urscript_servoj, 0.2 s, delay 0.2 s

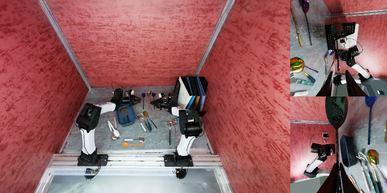R joints 4 106 56 21 -64 62, 412 -120 162, 30 92 -23, -2 -24 -97, 6. L joints -21 118 72 28 60 -74, 422 -15 180, 14 -98 -16, 1 -16 99, 26. Camera -131 -58 901, 64 -1 -77, 0 -100 1
servoj([0.0693, 1.8485, 0.9827, 0.3722, -1.1249, 1.0754]) # right
rq_move(239) # right
servoj([-0.3584, 2.0532, 1.2643, 0.4849, 1.0399, -1.2956]) # left
rq_move(181) # left

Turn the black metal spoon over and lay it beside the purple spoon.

servoj([0.0529, 1.9033, 1.3251, -0.4082, -0.8361, 0.4931]) # right
rq_move(255) # right
servoj([-0.4933, 1.8043, 1.2728, -0.3166, 0.5286, -1.0145]) # left
rq_move(180) # left
